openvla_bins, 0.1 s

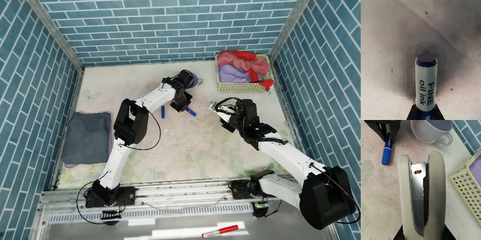R 194 -29 842, -29 -32 90, 55 -83 -12, 35. L 26 -67 987, 26 30 92, 65 -76 6, 17. Camera 868, -1 -46 -89

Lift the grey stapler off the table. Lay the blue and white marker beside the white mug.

128 128 128 128 128 128 0 128 128 128 128 128 128 0
